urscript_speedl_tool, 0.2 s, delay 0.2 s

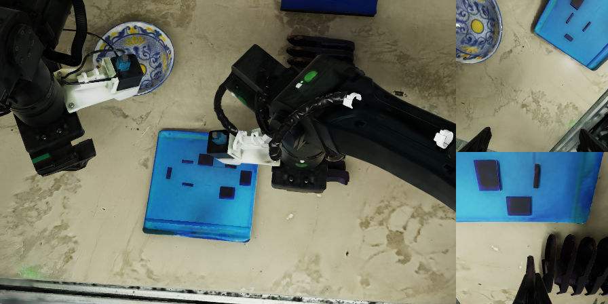R 61 801 235, 0 100 1, 12 -1 99, 7. L -234 712 262, 0 100 0, 40 0 -91, 91. Camera 860, -4 95 31, 100 4 0

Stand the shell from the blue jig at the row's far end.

speedl(in_tool([-0.001, -0.002, 0.032, 0.00, 0.00, 0.00]), a=5) # right
rq_move(255) # right
speedl(in_tool([0.000, 0.000, 0.000, 0.00, 0.00, 0.00]), a=5) # left
rq_move(0) # left
